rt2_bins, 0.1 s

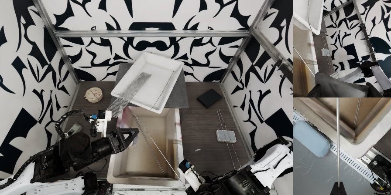R -37 -117 245, 17 33 -93, 59 -79 -18, 2. L 121 91 403, 54 -82 -20, -26 -39 89, 61. Camera -106 48 903, 61 -1 -79, 0 -100 1

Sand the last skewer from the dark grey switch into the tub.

0 134 131 123 118 134 125 255 128 128 127 128 128 128 95
